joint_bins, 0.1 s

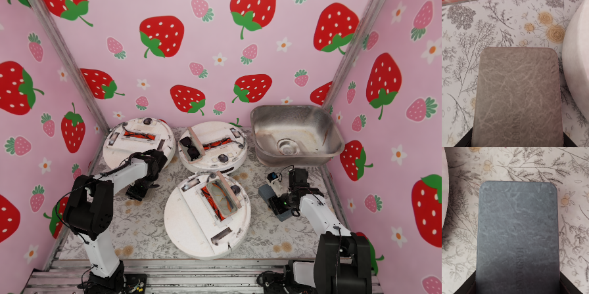R joints -2 76 43 -35 -11 -29, 282 -285 67, 38 18 -91, 47 -89 1, 66. L joints -17 108 75 -60 -35 -97, 336 308 68, 10 57 -82, 98 -19 -1, 66. Camera -132 -45 908, 65 -1 -76, -1 -100 1

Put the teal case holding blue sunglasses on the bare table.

127 131 125 134 128 128 146 127 129 125 131 127 126 149
